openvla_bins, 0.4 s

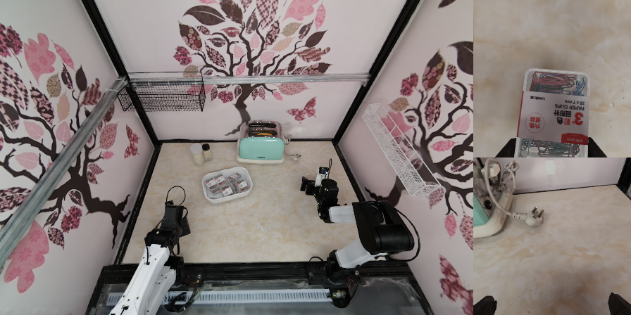R 378 109 942, 7 -45 89, 100 9 -3, 93. L -254 301 829, -17 19 97, 94 -26 22, 49. Camera 886, -1 -64 -76

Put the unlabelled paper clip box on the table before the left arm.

128 128 128 128 128 128 255 127 131 128 128 128 125 102
